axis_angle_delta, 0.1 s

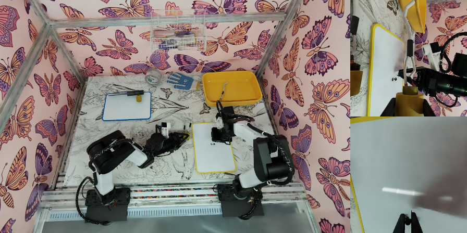R 262 -220 36, 16 28 -95, -2 -96 -29, 7. L 252 -67 94, 44 -87 -22, 4 -23 97, 31. Camera -150 -9 974, 51 -1 -86, -4 -100 -1

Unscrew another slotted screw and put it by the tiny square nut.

right position: -0.4 -0.2 -0.6; rotation: -0.41 0.82 -0.39 1.3; gripper: 2.0
left position: 0.0 0.0 0.0; gripper: 0.0
